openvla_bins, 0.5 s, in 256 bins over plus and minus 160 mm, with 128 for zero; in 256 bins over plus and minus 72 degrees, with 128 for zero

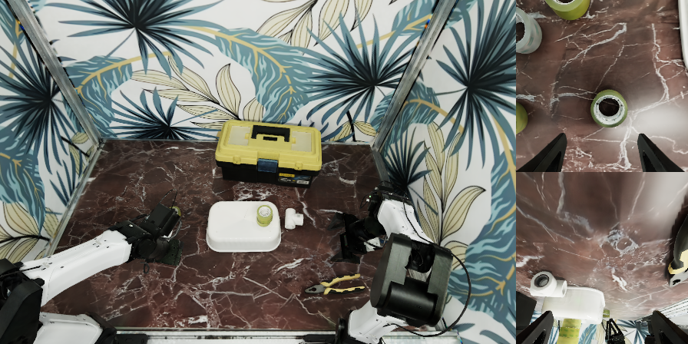R 220 209 862, -52 47 71, -3 82 -57, 89. L -269 237 869, -1 35 94, 99 16 -5, 70. Camera 883, 3 -62 -78

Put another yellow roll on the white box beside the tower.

128 128 128 128 128 128 255 128 128 128 128 128 128 198
